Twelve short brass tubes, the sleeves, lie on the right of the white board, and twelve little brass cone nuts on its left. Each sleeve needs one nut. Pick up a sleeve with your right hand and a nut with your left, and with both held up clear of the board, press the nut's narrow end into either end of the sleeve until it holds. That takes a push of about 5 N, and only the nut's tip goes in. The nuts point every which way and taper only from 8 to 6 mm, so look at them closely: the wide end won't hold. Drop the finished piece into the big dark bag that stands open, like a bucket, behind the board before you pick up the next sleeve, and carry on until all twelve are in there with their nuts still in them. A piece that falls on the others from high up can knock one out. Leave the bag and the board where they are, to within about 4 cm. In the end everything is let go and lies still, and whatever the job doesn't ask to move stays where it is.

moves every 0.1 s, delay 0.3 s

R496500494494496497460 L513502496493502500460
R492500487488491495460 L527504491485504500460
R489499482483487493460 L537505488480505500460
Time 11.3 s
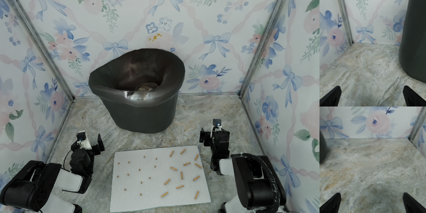C548 R558692378508539592600501491093 L401690371479514597598502521092

R488497481481485492471 L538510487475504500472
R486504478478484491481 L534526484469502502481
R487512473475484490495 L531534480466501504495
R488515470474484490500 L530532478467501504500
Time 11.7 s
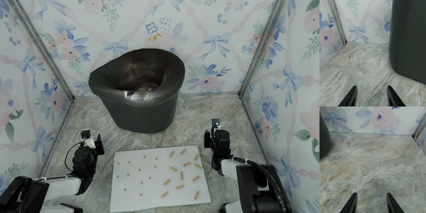C548 R556691375503547588600497498036 L411685370486520597599502514038

R487513469474484490500 L528526477468501504500
R487510469475484490500 L528521477470501503500
R486509468475483490500 L528521476471501503500
R484508467475483491500 L529522475471501504500
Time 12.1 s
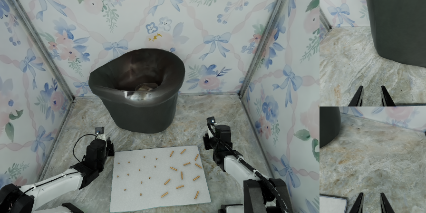C548 R552690371496563578598489514025 L425690366493545589600506505026

R484508465475483491500 L530521474472501504500
R485509464475483491500 L531518475473501503500
R485512462475483491500 L531516475474502502500
R485515460474483491500 L531515475474502502500
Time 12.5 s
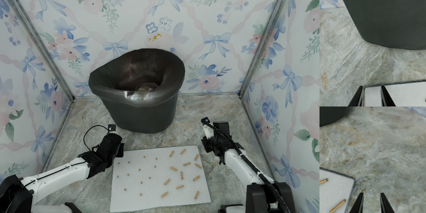C548 R549691365493578562594485531025 L438693362496565576600508499026

R485516459474483490500 L532514474475502502500
R486516459474483490500 L533514474476502503500
R488516459475484489500 L532514473476502503500
R490519460475485489500 L531514474477502503500
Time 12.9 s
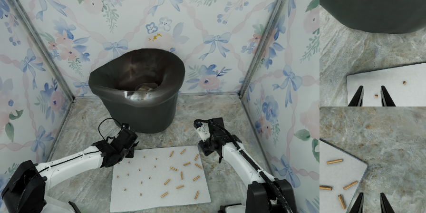C548 R543693358491590543586485548025 L451696358499580560599508492026

R492521462475485489500 L530513474478502503500
R495527468476485489500 L531514474478502503500
R497532472477485489500 L531514474478502503500
R500523479483489492500 L518512479482501503500
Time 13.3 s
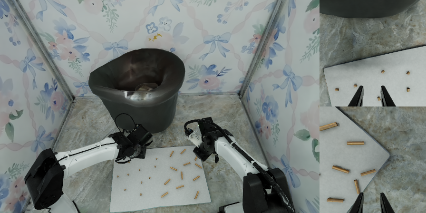C548 R537698350493597521576491565025 L464699353501590543599506486026

R502511485489493495500 L513513479483501504500
R503499491495496497500 L510513480483501504500
R503496492496497498500 L514513482484502504500
R503497492496498498500 L509511483487501504500
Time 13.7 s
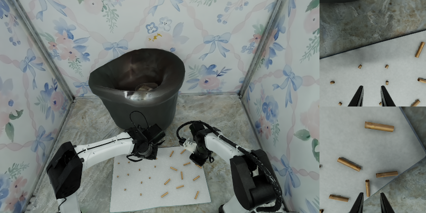C548 R534708345500600502567498574025 L476702349503596528598502482026

R502497492496498498500 L504512484488501504500
R502498493497499498500 L500511486488501504500
R502499494497499499500 L501512489489501504500
R501500495 L500512490490501504500
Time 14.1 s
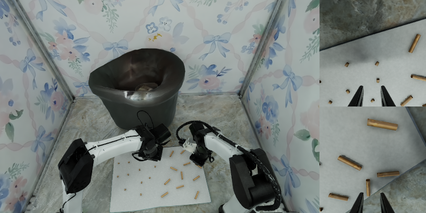C548 R535708344501600501565499576025 L481705346503598517598500479026

R500500498 L498511490490501504500
L498510491491501504500
L498510491491502503500
L498509491492502504500
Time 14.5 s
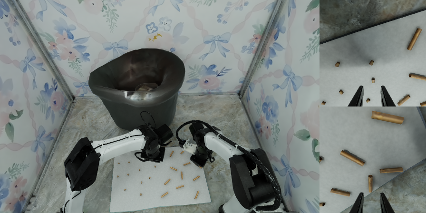C548 R535708343502600498565500576025 L483708345503599510598499478026

L496507492493502504500
L495504493494501504500
L494503494495501504500
L493502494496501504500
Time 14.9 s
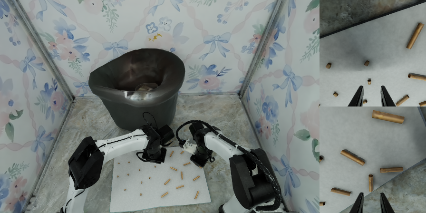C548 R535708342502600498565500576025 L485711344504600505597497477026

L493503494496501504500
L493503494496501504500
L493503495496500504500
L495502497498500503500
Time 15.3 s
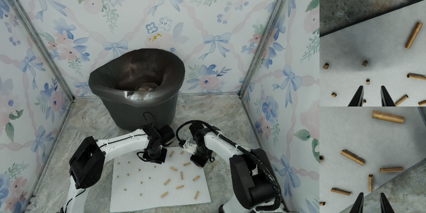C548 R535708342502600498565500576025 L485711343504600504597497477026

L497500499
L498499500
hold
hold
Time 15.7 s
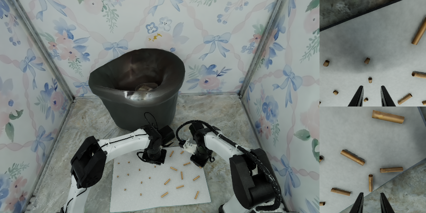C548 R535708342502600498565500576025 L484712342501600501597500476026

hold
R500504499 L500505501
R500509498 L499509501500499500500
R500512497500501500500 L499513500
R501515495 L499515500500498500500
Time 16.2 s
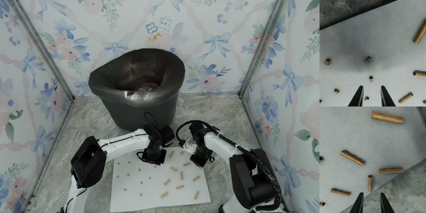C548 R535708343502600498565500576025 L483711342500600500597500476026

R501515493 L498516499
R501514493 L499516499
R501514493 L499515500
R501514493 L499515500
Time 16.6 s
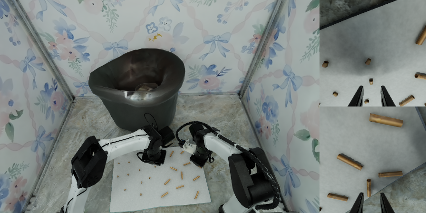C548 R535710343502600500565499576025 L483713342500600500597500476026

R501511494 L499513500
R501508494 L499510500
R501506494 L499507500
R501505493 L499506500
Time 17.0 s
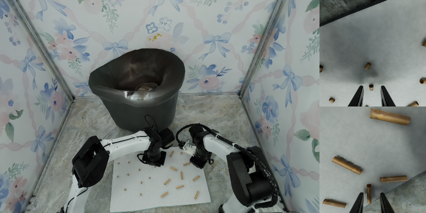C548 R535713343502600500564499576025 L483716342500600500597500476026

R502505492497502499500 L499506500
R502505492497502499500 L498506499
R502505493497501499500 L498506499
R501503494 L499504499
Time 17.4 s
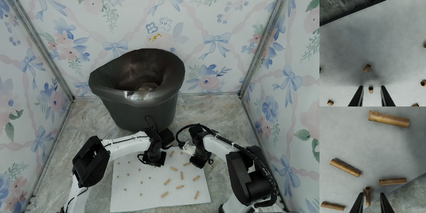C548 R535713344501600501564499576025 L483717342500600500597500476026

R501502496
R500500498
hold
hold
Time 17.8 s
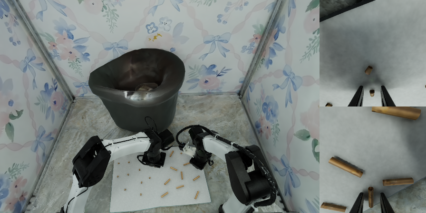C548 R535714342502600499565500576025 L483718341500600500597500477026

hold
hold
hold
hold
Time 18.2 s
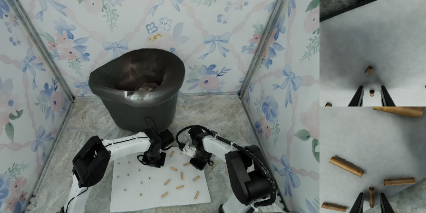C548 R535715342502600498565500576025 L483718341500600500598500478026

hold
hold
R500500501501500500475 L500500501501500500481
R500500501501500500475 L500500501500500500481
R500500501501500500492 L500500500500500500491
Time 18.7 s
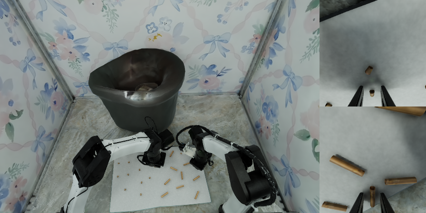C548 R535715342502600497565500576025 L483718341500600500598500478026

R500500501501500500494
R500500501501500501494
R500500501501500501494
R494481499499502508494 L497480497500500493500
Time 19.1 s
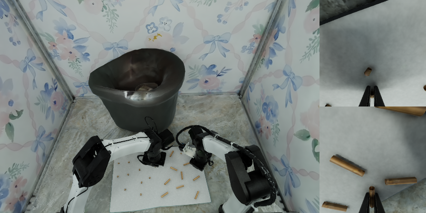C548 R535715342502600498565500576007 L483718342501600501598500478005

R488462496496505514494 L496460496500501485500
R480450493495507521494 L494447494500501478500
R475446493495508525494 L497437497502502471500
R471454485492508527494 L502439497503504468500
R469460481489508528494 L503447495503505467500
R467462481489508528494 L504453493502506468500
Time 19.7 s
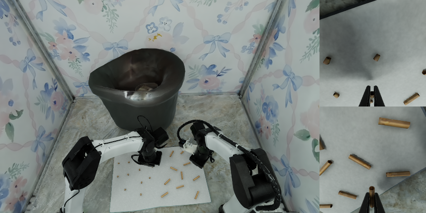C548 R532706342491600496567509574007 L480712340510599500598490480005

R466460484491509529494 L504454493503506467500
R464458486492509530494 L506451494504506466500
R464457487493510530494 L507449495505506465500
R463457488493510530494 L508448495505507465500
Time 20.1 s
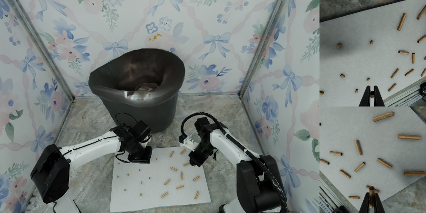C548 R525696338468594489567531567007 L476699338536593500592465481005

R463458488492510531494 L508448495505507464500
R462460486492509531494 L508448494506507464500
R462462485491509531494 L508447494507507464500
R460462485492508531494 L509445494507507464500
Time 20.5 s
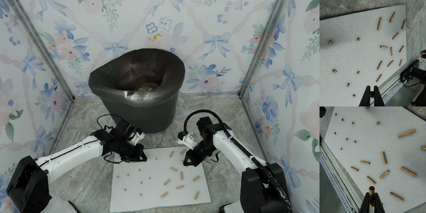C548 R517687334444582487563552558007 L474690337560580501579441482005

R459460487493508531494 L509443495507507464500
R459460489493509532494 L509443495507507464500
R459459491494509532494 L508442494507506464500
R459457494494509532494 L508441492508506463500
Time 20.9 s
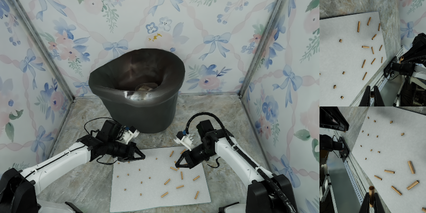C548 R508680329424564486552571547007 L474681336580560501559422480005

R459454497495508532494 L508439491509506463500
R459450501496508532494 L512437487510506464500
R459446503497509532494 L515435483511506465500
R466447508500508528494 L512442485512505473500
